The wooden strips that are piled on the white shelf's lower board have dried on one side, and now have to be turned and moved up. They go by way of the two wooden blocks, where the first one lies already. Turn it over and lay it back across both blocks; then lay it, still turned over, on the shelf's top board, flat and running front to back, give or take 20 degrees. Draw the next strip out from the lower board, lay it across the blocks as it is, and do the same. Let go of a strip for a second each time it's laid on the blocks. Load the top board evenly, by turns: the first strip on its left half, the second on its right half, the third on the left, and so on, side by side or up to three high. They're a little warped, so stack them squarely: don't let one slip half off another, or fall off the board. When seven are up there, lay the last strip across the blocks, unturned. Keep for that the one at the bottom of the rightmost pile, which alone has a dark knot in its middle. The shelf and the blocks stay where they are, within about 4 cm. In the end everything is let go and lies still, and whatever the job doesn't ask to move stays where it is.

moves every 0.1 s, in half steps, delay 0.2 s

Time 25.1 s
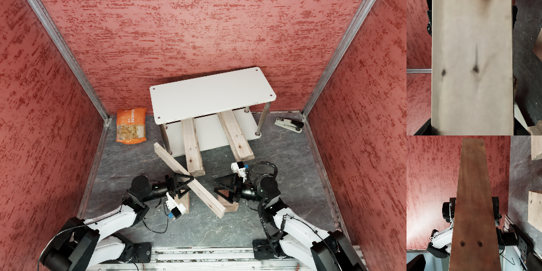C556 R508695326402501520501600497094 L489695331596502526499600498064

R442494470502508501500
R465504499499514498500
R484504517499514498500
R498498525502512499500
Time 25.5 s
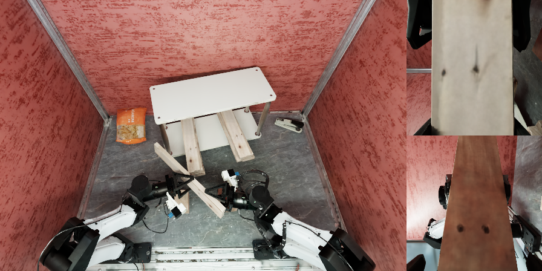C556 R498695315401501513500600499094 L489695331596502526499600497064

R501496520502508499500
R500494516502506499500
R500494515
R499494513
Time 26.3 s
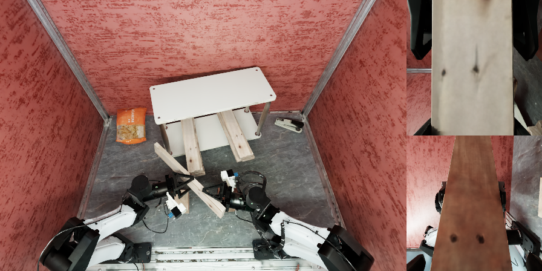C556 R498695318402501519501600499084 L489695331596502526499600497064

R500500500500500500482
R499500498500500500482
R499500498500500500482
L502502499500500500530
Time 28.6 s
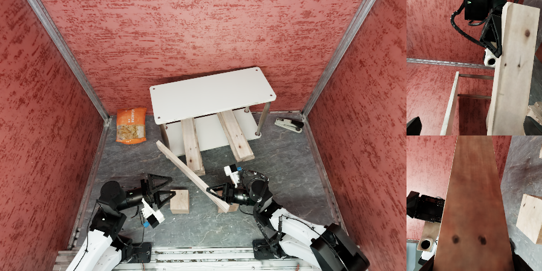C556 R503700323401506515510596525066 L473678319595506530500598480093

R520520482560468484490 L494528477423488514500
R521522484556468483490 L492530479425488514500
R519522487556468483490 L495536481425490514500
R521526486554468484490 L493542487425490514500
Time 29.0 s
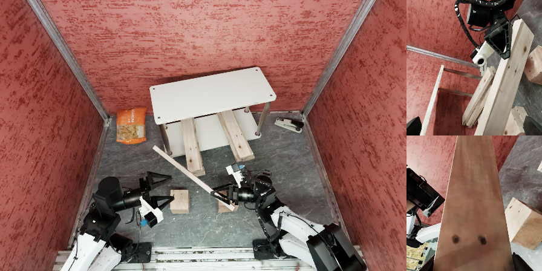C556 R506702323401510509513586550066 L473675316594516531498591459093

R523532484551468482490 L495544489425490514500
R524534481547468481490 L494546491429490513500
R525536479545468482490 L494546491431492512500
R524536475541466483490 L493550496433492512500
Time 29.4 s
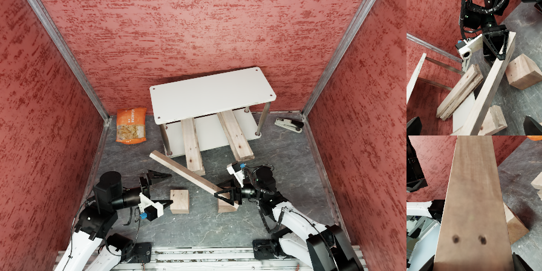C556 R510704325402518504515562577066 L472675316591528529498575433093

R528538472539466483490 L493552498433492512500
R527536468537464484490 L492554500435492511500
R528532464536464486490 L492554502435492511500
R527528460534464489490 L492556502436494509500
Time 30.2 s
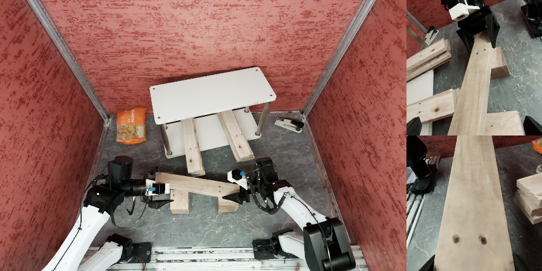C556 R518713329408539500503506600066 L471687323585549519502533406093

R510562468496484476490 L496562493440496501500
R505546465483490484490 L496544485452498498500
R503534464479494489490 L499544480462500498500
R498522461474494495490 L501542473472502495500
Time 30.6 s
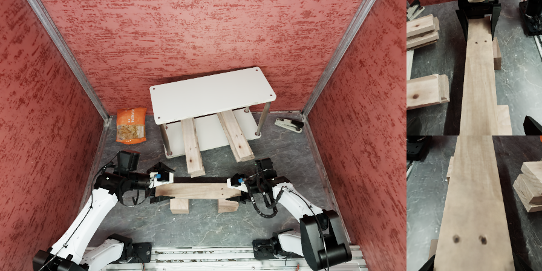C556 R521722330415552502497491600066 L471697328582556511505511401093

R496520460472494497490 L501550471474504495500
R496518460471494499490 L501554473474504496500
R496512460471496501490 L500546475476504496500
R494506460472496503490 L500534475480504495500
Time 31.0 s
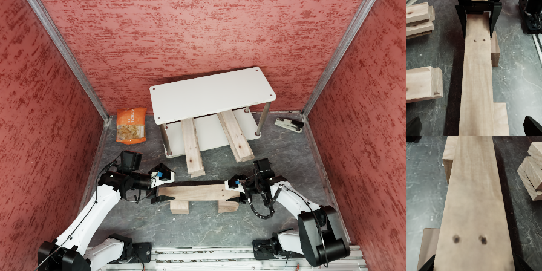C556 R522725331418557502496490599066 L470701328582556509506507400093

R495504458472496505490 L501532473482504494500
R495504458470496506490 L501530473482504494500
R497504457470496504490 L501532471482504494500
R497504457468496504490 L501532471480504495500
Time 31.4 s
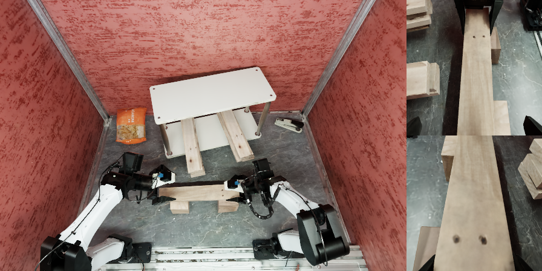C556 R522726331418558503496489599066 L470704328582557509506506400093

R496504455468496504490 L501534471480504495500
R497504457470496504490 L501528471480504495500
R497504457472496503490 L501522471480504495500
R498504461474498505490 L501518471480504495500
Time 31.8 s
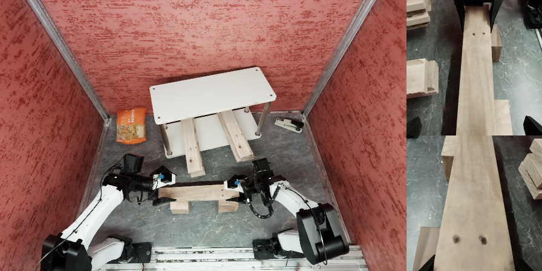C556 R521726331418557501495491599066 L470707328582556509506506400093

R500502469480498503490 L500518469480504495500
R500502477486500502528 L500518469478504495500
R500500485490500503528 L500518469478504495500
R502502491496500501520 L499516471481504497500
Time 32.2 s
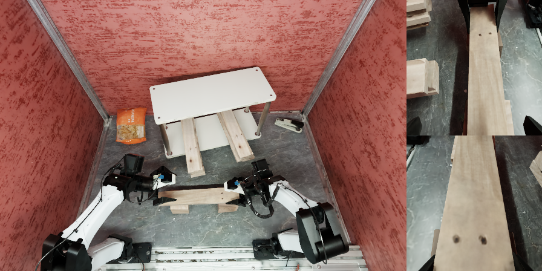C556 R521726327417556495494500600072 L471707328583556508506506400093

R508510498 L498512478485502498500
R508512500500502494500 L500506484492502500500
R509512502500502494500 L500502492
R507512502502502493500
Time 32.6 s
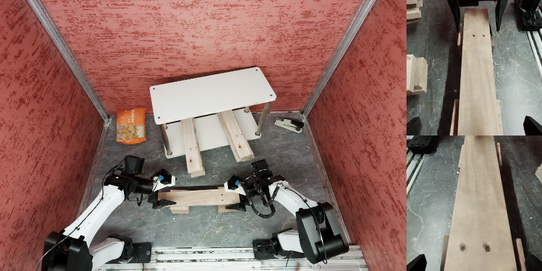C556 R520725325416553493493502600092 L471709325583555504505499400093

R507510502502502493500
R505510503502502493500
R505508505503502495500
R503504505
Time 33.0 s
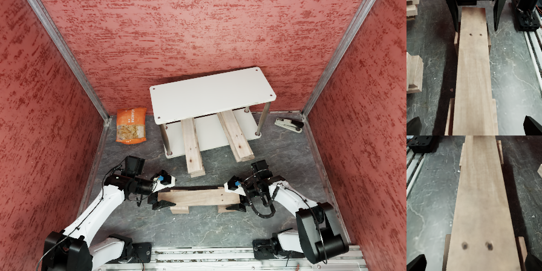C556 R520726325416554493493503600092 L470709324583555502505497400093

R503502503
hold
hold
hold
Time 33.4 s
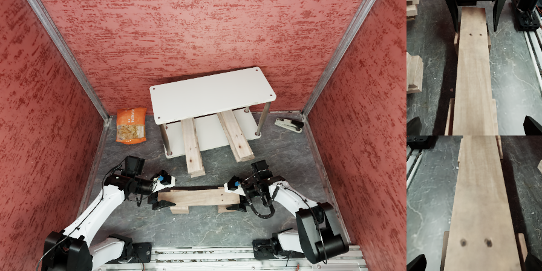C556 R521727325417556493494503600092 L470709324583555502505497400093

hold
R499476502 L507522502
R501452502 L513546501
R519438509503512503500 L519574501
R536434517506522507500 L522588505
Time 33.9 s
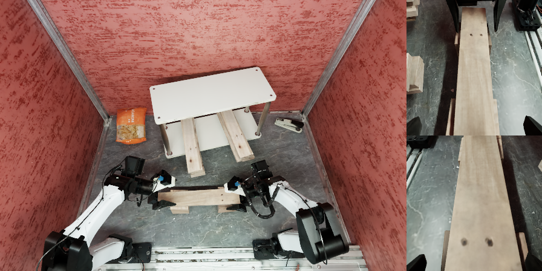C556 R521726325417556493494503600092 L471710324583555502504498400093

R540452512502524506500 L520572513502494501500
R551466511498530509500 L520558522506492500500
R561476513497536511500 L519550526508492500500
R573476518498542515500 L512536524508492500500
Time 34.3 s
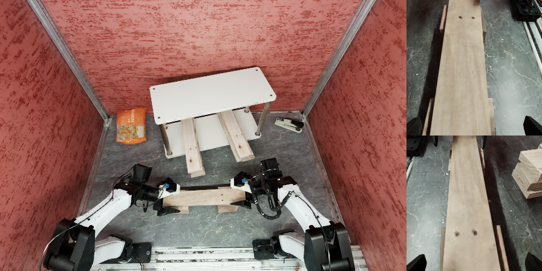C556 R527717328416554506504496600092 L474723321583555499502494400093

R570474515499542519500 L506522521507492502500
R563472519499540521500 L501506520509494502500
R558472522500540523500 L500504515505494503500
R553470529502540522500 L499506511503496503500
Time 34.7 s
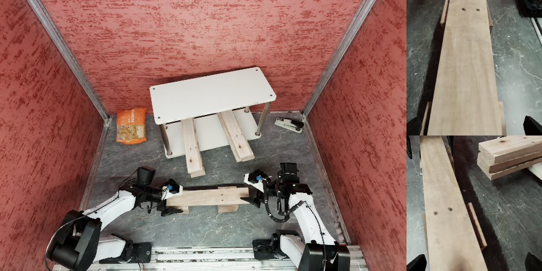C556 R542714333420551532533493594092 L476728323584554501504496400093

R551468536504542524500 L498508509
R549464545508542523500 L500508506
R549462553510544522500 L499506504
R549460559510544522500 L498506501498498501460
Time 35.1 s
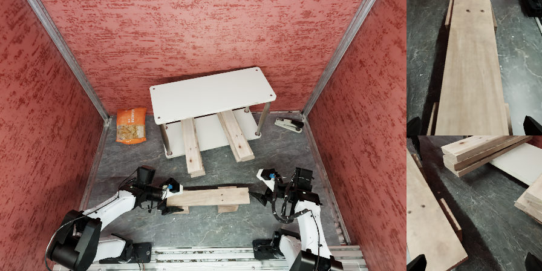C556 R552712338427545551556495583092 L476728324584555503505498400093

R550460565512546522500 L498504499498498501460
R552460573511548518500 L499478498500500492473
R556460578512552515500 L499452498500500485487
R552458573514550513500 L501422498500498477487
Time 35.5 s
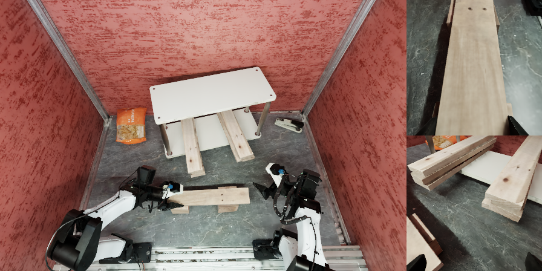C556 R558709345436538567573499569092 L476728325583555503505498400061

R548460566513546511500 L504392499504496468487
R541462560513540509500 L509372502506496461490
R534466551512532507500 L515362500508496459490
R530470542512526505500 L516358498508494459490
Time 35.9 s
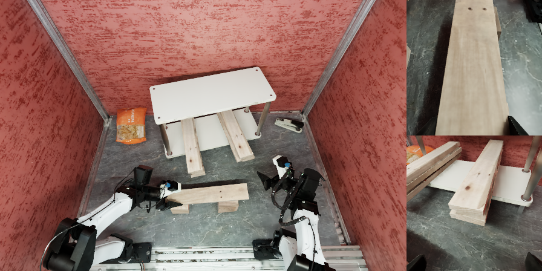C556 R564706353450534579585502553092 L474723325585553508511497401061

R524474535511522503500 L514354498510492460490
R517474526513516501500 L515374500512496466490
R511476520513510501500 L513372503514496465490
R510478514510506499500 L514368505516494467490
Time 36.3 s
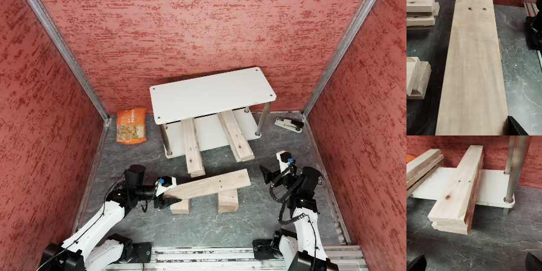C556 R568705357459532585591504542092 L475708325589542518521496402061

R506480513510504499500 L514348507521492463490
R506480513510504499500 L513358509527494468490
R506480513510504499500 L510354516527490470490
R503482510508502500500 L509350518528484472490
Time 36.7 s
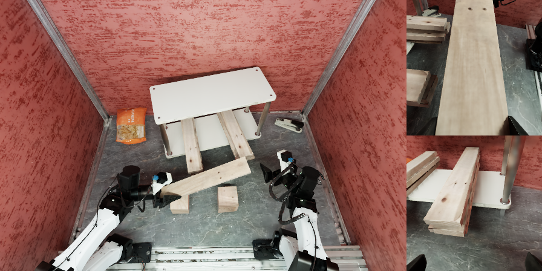C556 R568705358461531587591504540092 L475698325591533524528492404061

R502486506506500498500 L507338519530480471490
R501492504 L504356515533484475490
R499494502 L502374514532490479490
R501496502 L499372521530482480490
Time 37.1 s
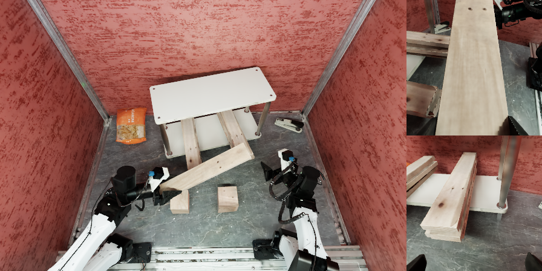C556 R569703359462529588592502540092 L476687327591527532536490407061

R500496500 L499354527530474480490
R500496500 L499342527531470477490
R500496500 L492334533529460478490
R500496500 L486336541526452481490
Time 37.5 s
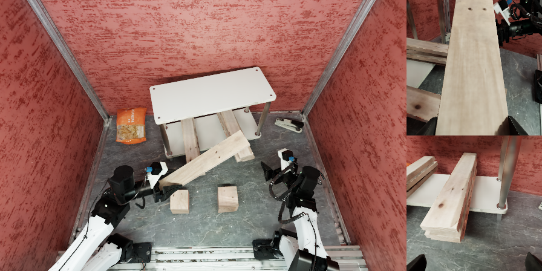C556 R569703359461528588592502540092 L476679330588524541545490411061

R500496500 L480344551523444484490
R500496500 L473354561519440487490
L468372568515436488490
R500496500 L465384569512434491490
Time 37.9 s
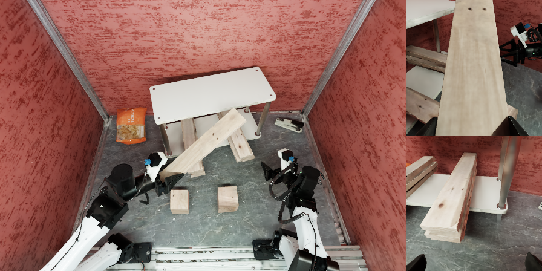C556 R569703359461528588592502540092 L477667335578522558561491422061

L462388568511434493490
L460386567513434493490
L458386567513434493490
L456390568512436491490
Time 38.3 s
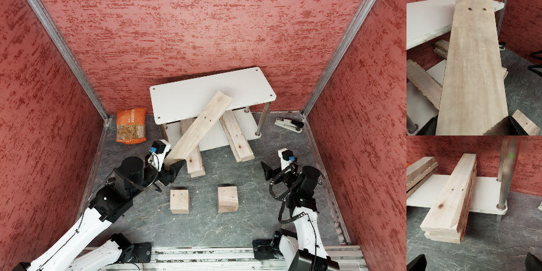C556 R569702359461528588592502540092 L476663344558532575581492441061

L456394568510436491490
L455398564510436491490
R479498514496502499500 L456400561509436494490
R460498529491506496500 L456404559509436494490
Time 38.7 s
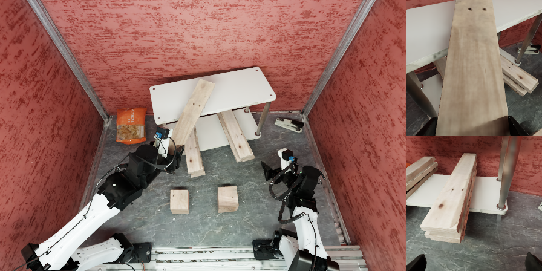C556 R569702359461528588592502540092 L474660354533540585594496465061

R443500544484510494500 L456408551511440493490
R448508553476518494500 L454416543511446493490
R455516557471526493500 L453422535511450495490
R482518542478526495500 L459426523513462494490
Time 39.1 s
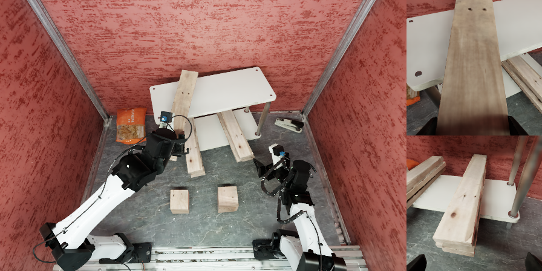C556 R557700364459533585590500544092 L472656363510546588599500489061

R484520541478528494500 L461430523513462494490
R474520544478526494500 L461434523511460495490
R455514555475524492500 L461430531512456497490
R467512540482522494500 L463436524514462496490
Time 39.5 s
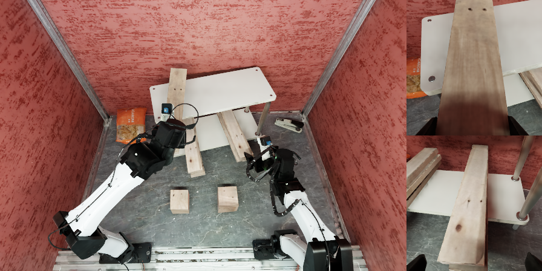C556 R551701370465542584592501538092 L471654367498549587600502501061

R484518541484522494500 L457462518508468498490
R492524541486522495500 L456478512506474498490
R488522549486518495500 L457482516505476497490
R486518541489514497500 L461478518507478496490
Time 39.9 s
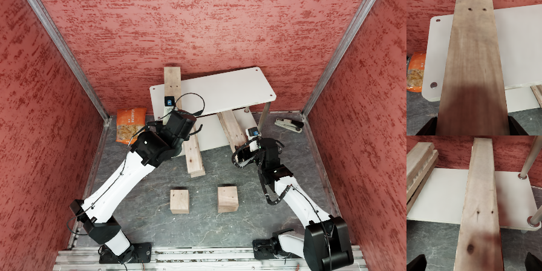C556 R542701378471551581594501533092 L471655371488553584599503512061

R490514534491512498500 L465470517511482495490
R495512522494510500500 L470462512513484494490
R499516519496508499500 L470468510511486495490
R500516516498508499500 L472474512509488496490
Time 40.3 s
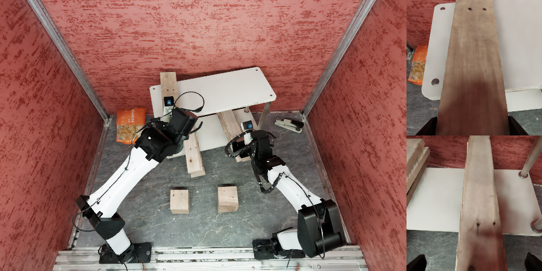C556 R540702384475555580595501530092 L469658372484556581598504517061

R501516520498506499500 L472480512507488496490
R499514521 L472486512506490498490
R500510523 L474490513504490499490
R500510523 L474496513502490499490
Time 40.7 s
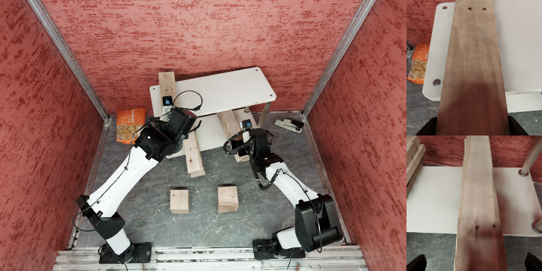C556 R539704386476557579596500529092 L469658373484557581598502518061

R503506520 L476496511502490499490
R504504515 L476496511502492501490
R503502512 L475494509502492501490
R501500512 L475494509503492503490
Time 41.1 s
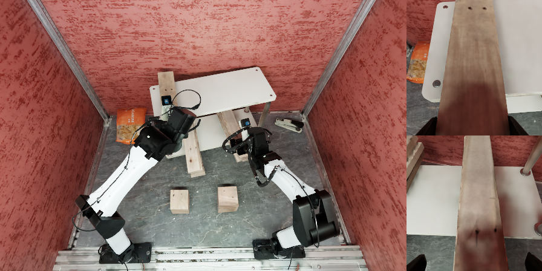C556 R539705387476558578596500529092 L468658374484557581598500519061

R501500512 L477494508503492503490
R503500512 L477494508503492503490
R503500510 L479494506503492503490
R502498508 L484494502503494503490
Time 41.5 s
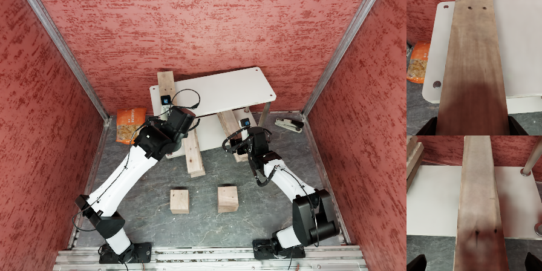C556 R539706388476558578596500529092 L467658374484557581598500520061

R502498506 L490492501503496503490
L492492500
L492492500
L492492500
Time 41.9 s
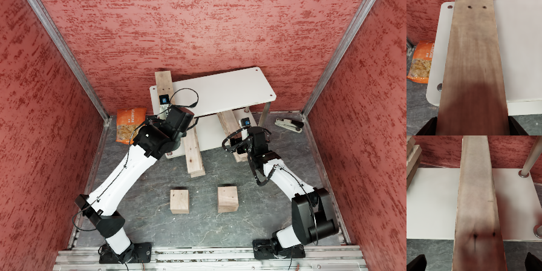C556 R539705389477557579596500527092 L466659375483557580598500521061

L494492500
L498492501
L501492502
L502492501503500497526
